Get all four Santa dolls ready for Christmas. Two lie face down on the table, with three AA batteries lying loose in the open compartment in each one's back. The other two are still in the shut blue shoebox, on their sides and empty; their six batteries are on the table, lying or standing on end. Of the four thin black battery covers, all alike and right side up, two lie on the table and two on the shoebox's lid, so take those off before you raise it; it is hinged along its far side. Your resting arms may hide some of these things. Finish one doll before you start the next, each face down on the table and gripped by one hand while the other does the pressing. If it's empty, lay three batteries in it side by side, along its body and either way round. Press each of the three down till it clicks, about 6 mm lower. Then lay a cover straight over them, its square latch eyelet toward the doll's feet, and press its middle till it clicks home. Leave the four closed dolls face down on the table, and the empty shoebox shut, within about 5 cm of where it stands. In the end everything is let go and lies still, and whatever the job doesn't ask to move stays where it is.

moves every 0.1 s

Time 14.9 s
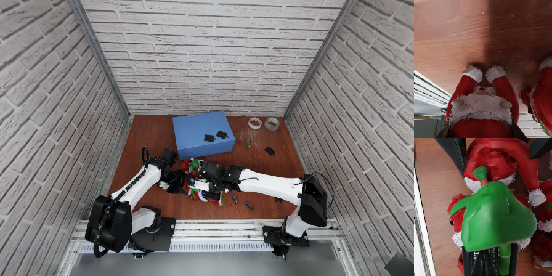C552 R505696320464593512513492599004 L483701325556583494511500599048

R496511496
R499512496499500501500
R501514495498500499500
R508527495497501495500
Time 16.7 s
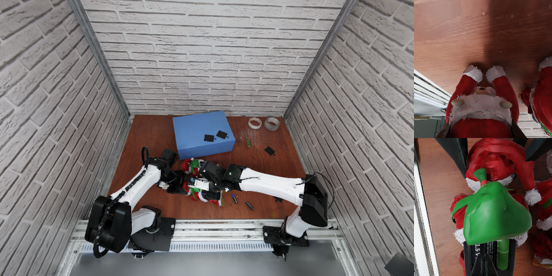C552 R505694320465593511513493599004 L483701325556583494511500599048

R502495508
R500498510
R498501508
R496504505
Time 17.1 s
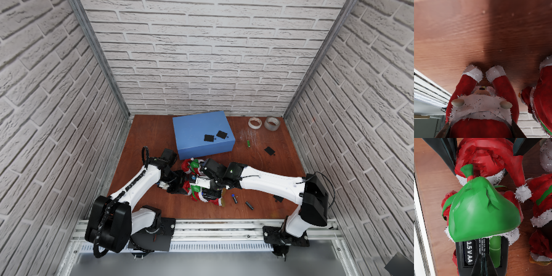C552 R506693322465593512514493599004 L483701325556582494511500599048

R494508502500499503500
R495513501
R496516501
R498519500
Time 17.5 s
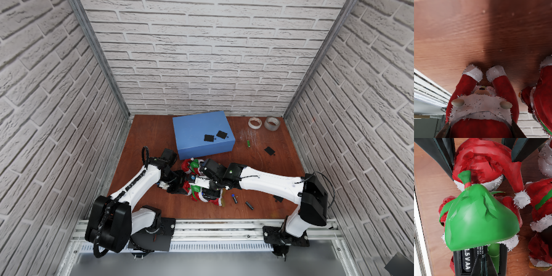C552 R505695323463592512514492599004 L483701325556582494511500599048

R500518499498499499500
R503518498498499498500
R508529497497500495500
R513540496496500492500
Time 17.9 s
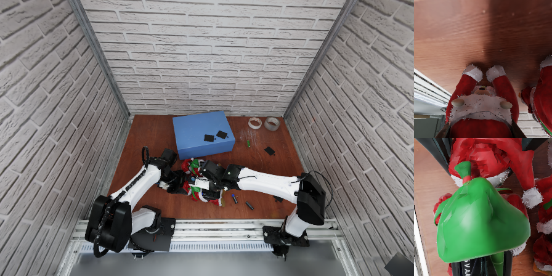C552 R505699322465593511514493599004 L483701325556582494511500599048

R516549495495500489500
R521559495494500487500
R521557494494500487500
R521556494494500487500
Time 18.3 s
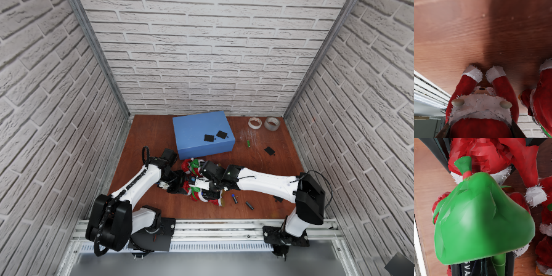C552 R505700323464593511513494599004 L483702325555583493511500599048

R521555493494500486500
R513534494496500491500
R505512494498499496500 L501498500
R502494495499499499500 L501498500
R499474496500499502500
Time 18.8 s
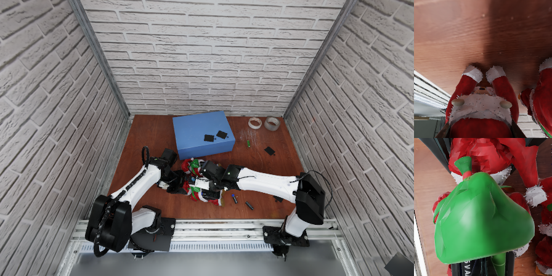C552 R505699322464593510513494599004 L483701325555583494511500599048

R500471497
R500470499
R503479503
R505488507
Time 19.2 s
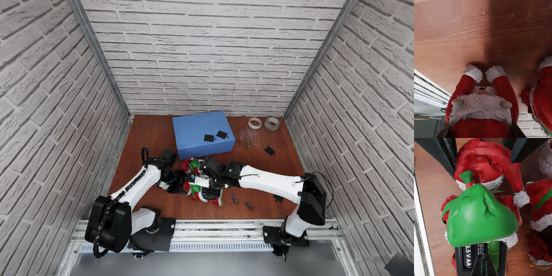C552 R505693323464593510513494599004 L483701325556583494511500599048

R504495510
R502498513
R498501510
R495504505
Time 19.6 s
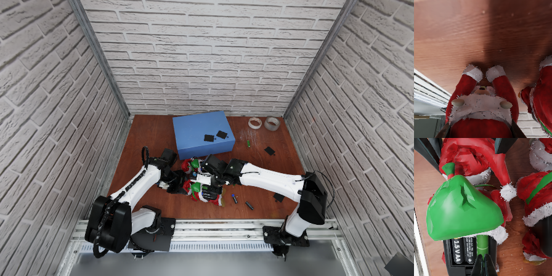C552 R507693326465593511514493599004 L483701325556583494511500599048

R493508502500499503500
R493512502
R494515501
R496517500
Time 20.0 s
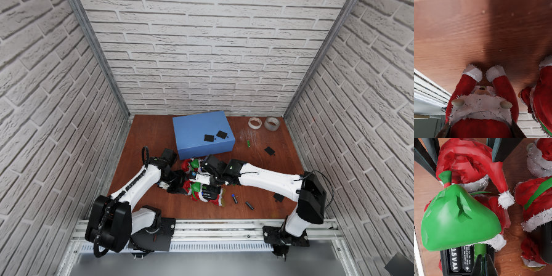C552 R505695327463592512514492599004 L483701325556582494511500599048

R500518498498499499500
R503518497498499498500
R508529496497499495500
R512541495496500492500
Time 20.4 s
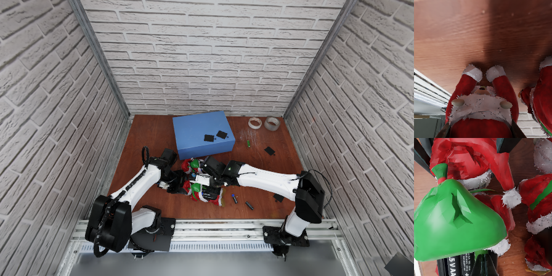C552 R505698326464593512514493599004 L483701325556582494511500599048

R516551494495500489500
R521562493493500486500
R522559492493500486500
R522557491493500486500
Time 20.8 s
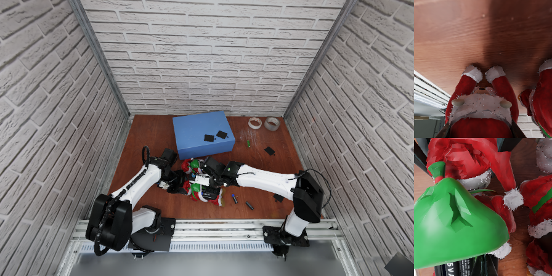C552 R505699327463592512514493599004 L483702325555583494511501599048

R522557490493500486500
R515536491495499490500 L501498499
R507515491497499495500 L501498499
R504495492498498498500 L501498499
R501475494499498501500
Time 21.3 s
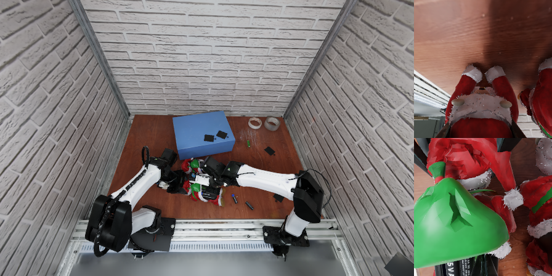C552 R505699327464593511514493599004 L483701325556583494511500599048

R503472495
R502471497
R507478493500499498500 L500502499
R511485490499500495500 L500502499
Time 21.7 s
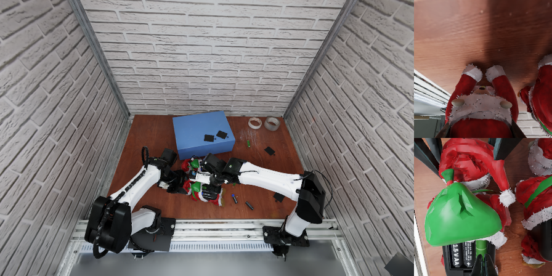C552 R506693326465593510513494599004 L483701325556583495511499599048

R513490489499500493500 L500502500
R511493490500500494500 L500502499
R510493492500500495500 L500502499
R509493493501501495500 L499502499
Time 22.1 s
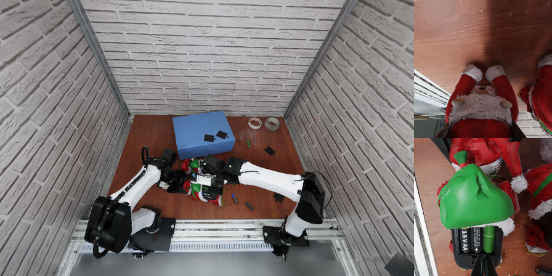C552 R509692323472596508512495599004 L483701325556582495511499599048

R508492494501501495500 L499502499
R508493493500501495500 L499502499
R509494493500501495500 L499502499
R507496495500501496500 L499502499
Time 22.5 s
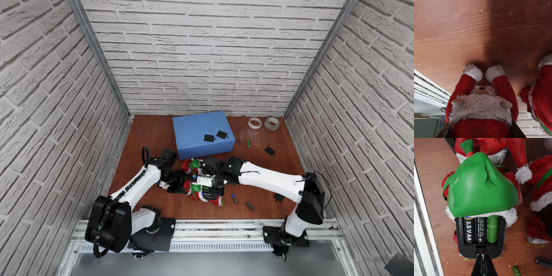C552 R511691322476597508512495599004 L483701325556582494511499599048

R505497496
R502497498
R501497499
R500497499
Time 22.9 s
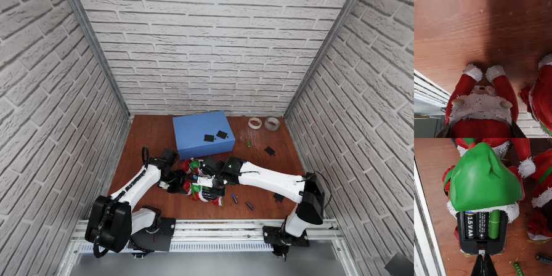C552 R512691321478597508512495599004 L483701325556582494511499599048

R499497499
R499497499
R499497499
R500498500
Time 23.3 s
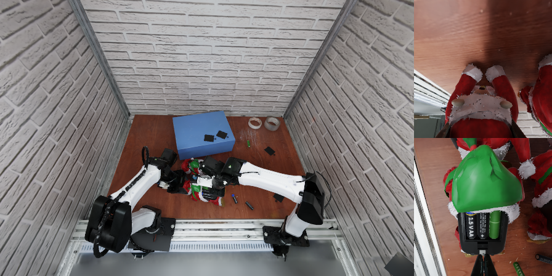C552 R512691321478597508512494599004 L483701325556582494511499599048

R500498500
R500498500
R500498500
R500498500
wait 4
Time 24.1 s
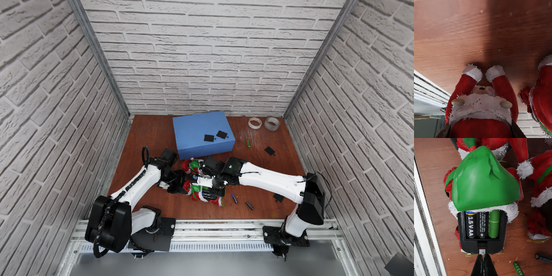C552 R512690321478597509513494599004 L483701325556582494511499599048

hold
hold
hold
hold
R503497514500502502540
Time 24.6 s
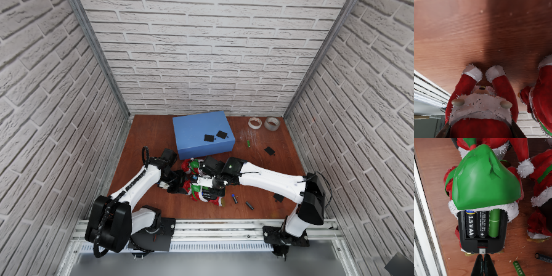C552 R512690321478597509513494599013 L483701325556582494511499599048

R507494529501504504540
R507493529501503504540
R507492537501503506521
R504490536501502508511
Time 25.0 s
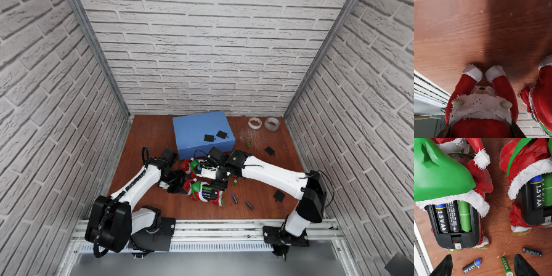C552 R516688331477597512519493598063 L483701325556582494511499599048

R503489541501502509500
R501492532501501508500
R501494533501500507500
R501497534500500507500
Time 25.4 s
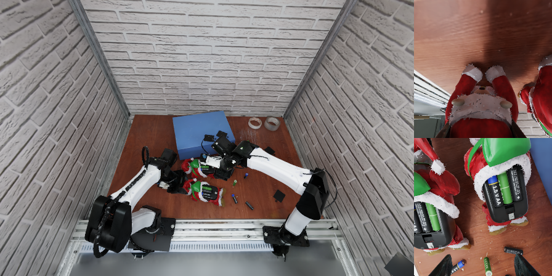C552 R518684342470594515524492597063 L483701325556582494511499599048

R502496541500501508500
R501501535499501506500
R501504534499500506500
R501504535498500506500
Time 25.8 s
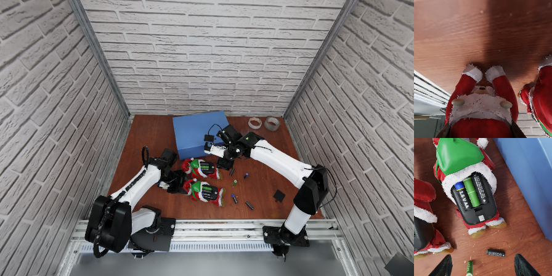C552 R521680353465592518529492595063 L483701325556582494511499599048

R501501541499501508500
R501503535499501507500
R502504534499501506500
R501503536499500507500
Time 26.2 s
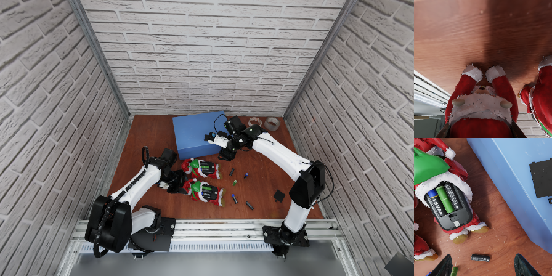C552 R523678365460589521533492594063 L483701325556582494511499599048

R502501543499501508500
R503504534498501506500
R504506534498501506500
R503506533497500506500
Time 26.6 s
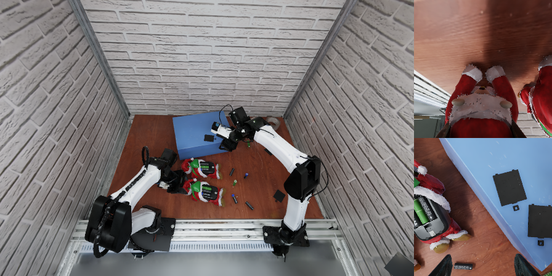C552 R525675377456586525538493592063 L483701325556582494511499599048

R504505540497501508500
R504508532497500506500
R507511532497501506500
R505511532496501506500
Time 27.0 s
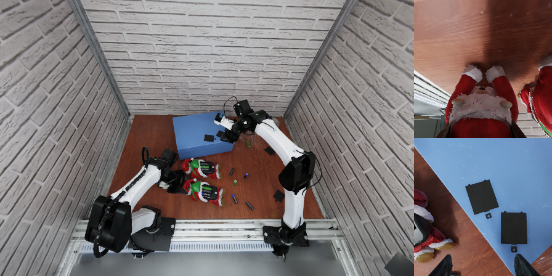C552 R527672389452583528542494591063 L483701325556583494511499599048

R504510536497501507500
R504513529497501506500
R504520522496500505500
R501523517496499504500
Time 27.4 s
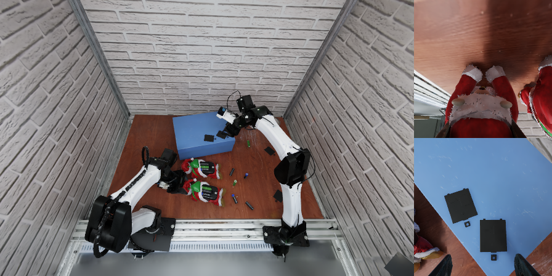C552 R529672398448580530545495589063 L483701325556583494511499599048

R499523517496499504500
R500523517497499504500
R501521515497499504500
R500521512498499503500
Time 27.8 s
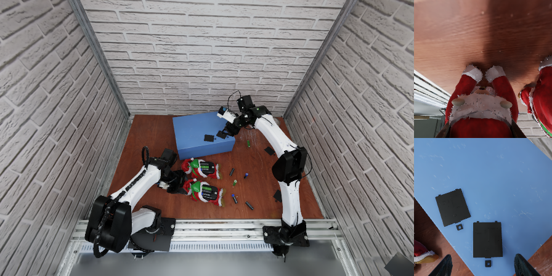C552 R530675401447580529546498589063 L483701325556583494511499599048

R498520510499499503500
R497522508499499503500
R497526506498499502500
R498524504498499502500
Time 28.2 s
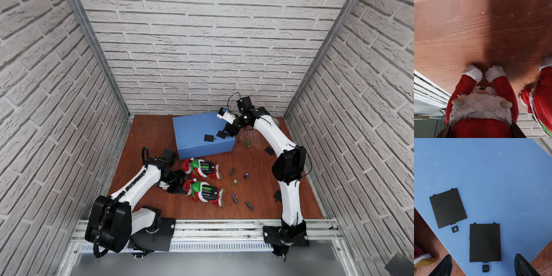C552 R530678402447580529546498589063 L483701325556583494511500599048

R498517505499499502500
R498513505
R498510504
R498510504499498502500
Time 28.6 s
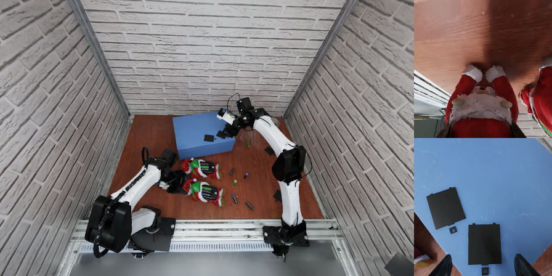C552 R529679402447579530546498589063 L483701325556583494511500599048

R499511503499498502500
R499511502
R500512502
R500510501
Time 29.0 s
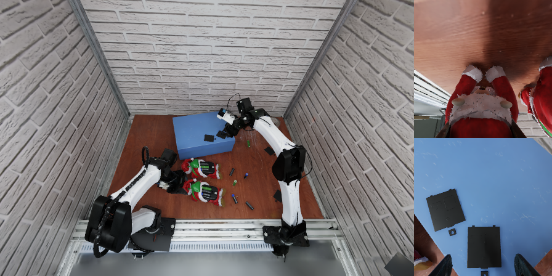C552 R529680403445578529545499589063 L483701325556583494511500599048

R500508501
R500506500
R501503500
hold
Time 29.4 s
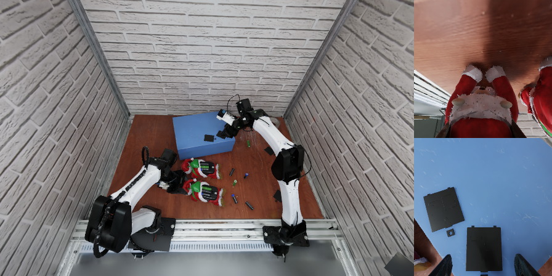C552 R529682403445579528544499590063 L483701325556583494511500599048

hold
R501507500
R500514500
R500519501
R500516502501501500500
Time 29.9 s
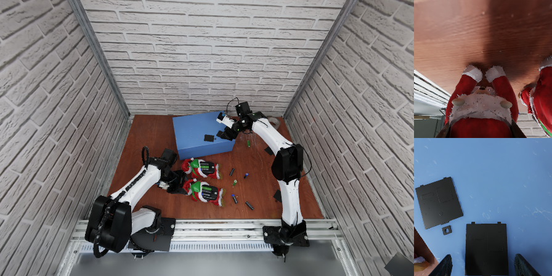C552 R530688402446580526544501590063 L483701325556583494511500599048

R499510505
R499507505503501501500
R499500505503501501500
hold
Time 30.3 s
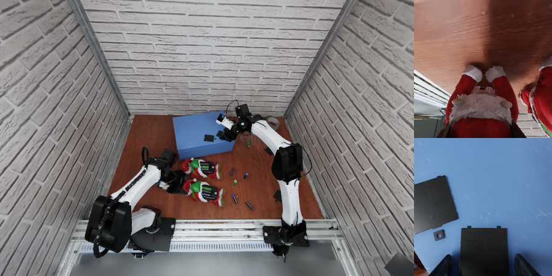C552 R529691403444578527544501590063 L483701325556583494511500599048

R502500500500502499495
R503500500500502499495
R503500500500502498492
R503500500500502498492
